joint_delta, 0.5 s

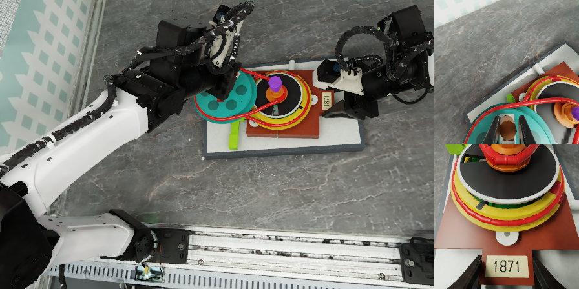R joints 18 107 58 -23 -44 -64, 312 -83 51, 0 73 -69, 100 -1 -1, 50. L joints -28 83 52 -13 3 5, 354 112 148, 62 -37 -70, -54 -84 -3, 16. Camera -1 3 712, 31 21 -93, 7 -98 -20

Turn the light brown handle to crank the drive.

R500500500500500500459 L465500507489479457484
